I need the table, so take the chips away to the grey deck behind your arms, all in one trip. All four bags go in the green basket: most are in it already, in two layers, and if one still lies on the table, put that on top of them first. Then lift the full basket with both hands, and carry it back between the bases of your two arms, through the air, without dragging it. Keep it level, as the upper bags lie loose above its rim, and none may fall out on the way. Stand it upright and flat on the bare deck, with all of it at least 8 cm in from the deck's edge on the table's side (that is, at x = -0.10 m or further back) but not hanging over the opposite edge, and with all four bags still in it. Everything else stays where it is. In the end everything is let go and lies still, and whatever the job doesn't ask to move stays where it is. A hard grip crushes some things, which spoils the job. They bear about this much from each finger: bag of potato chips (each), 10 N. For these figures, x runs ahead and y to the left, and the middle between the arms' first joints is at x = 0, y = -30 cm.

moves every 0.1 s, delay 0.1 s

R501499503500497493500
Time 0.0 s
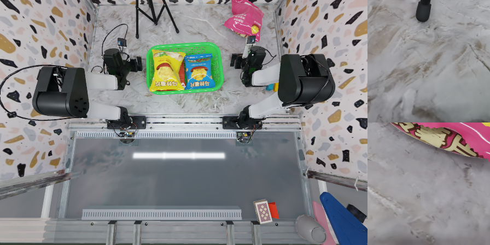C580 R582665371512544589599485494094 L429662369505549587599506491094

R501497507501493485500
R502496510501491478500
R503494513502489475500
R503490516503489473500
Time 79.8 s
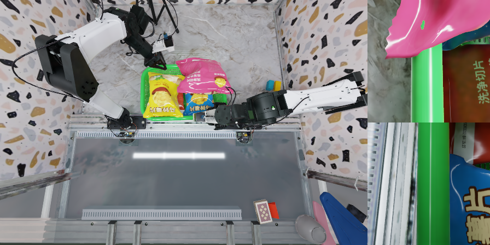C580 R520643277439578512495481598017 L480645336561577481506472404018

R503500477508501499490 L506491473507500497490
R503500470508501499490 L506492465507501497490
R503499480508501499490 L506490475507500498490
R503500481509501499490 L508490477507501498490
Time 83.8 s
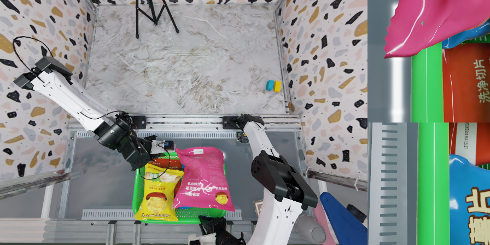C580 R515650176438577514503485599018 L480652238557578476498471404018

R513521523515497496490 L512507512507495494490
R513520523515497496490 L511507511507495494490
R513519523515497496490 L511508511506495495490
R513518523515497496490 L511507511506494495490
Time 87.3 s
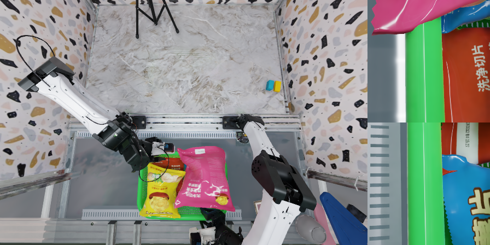C580 R517657177441579515504484599048 L479657237558578477497474403047

R501496499504495501500 L509491505500495495500
R504489497503495502500 L504485506500496495500
R508483496501496502500 L498480507501496496500
R514472494498497502500 L489470509501497497500
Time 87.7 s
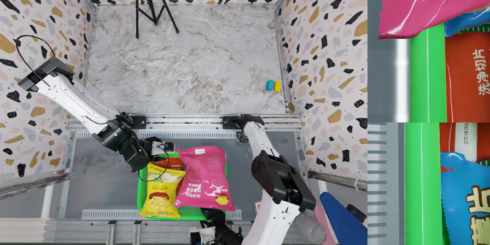C580 R518657177442580516504483598048 L480656238560577478498474404047

R521463492495497502500 L482463510501498498500
R522453493493498504500 L481456512501497499500
R521446496492499506500 L481454515503497500500
R513453499493500506500 L487470515505496501500
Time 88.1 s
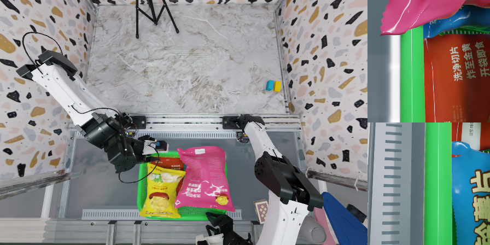C580 R524651174441580512500485599048 L475644238562574475497470405047

R505462503494500505500 L491487514505497502500
R499471505496501505500 L495500513506497502500
R498477504496501504500 L497501510505497501500
R498478503496500504500 L499498508503498500500
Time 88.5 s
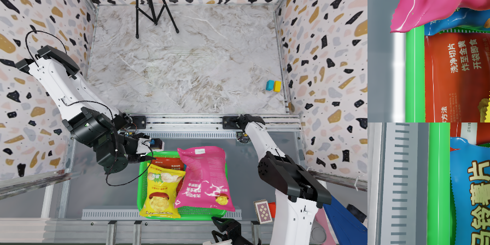C580 R527645174440579510500487599048 L473639240562575477498472404047

R497479501496500504500 L500497506
R497480501496500504500 L501496504
R498486501497500503500 L501495502
R499493500 L502495501
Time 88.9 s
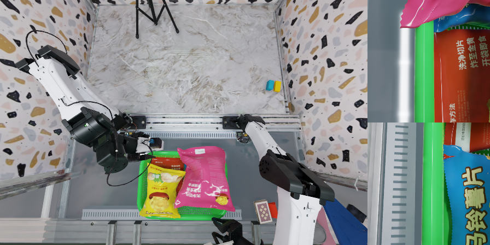C580 R526640174437578508500490599048 L472639241561576480500475403047

L501497500
R500502499
R500503499
R500503499
R500503499
R501503499
R500503499
R500503499
R500502499
R501502499
R501502499
R500502499
R500502499
R500502499
R500502499
R500502499
R500502499
R500502499
R500503500
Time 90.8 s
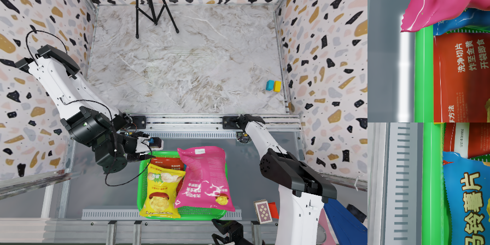C580 R526639174437577507501491600048 L472638241562576480500474403047

R501503500
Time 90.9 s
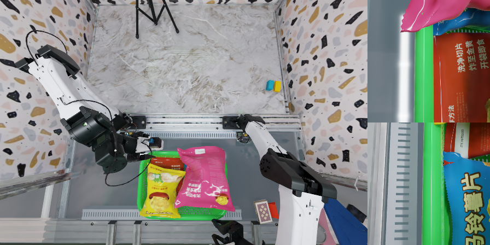C580 R526639174437577507501491600048 L472638241562576480500474403047

done
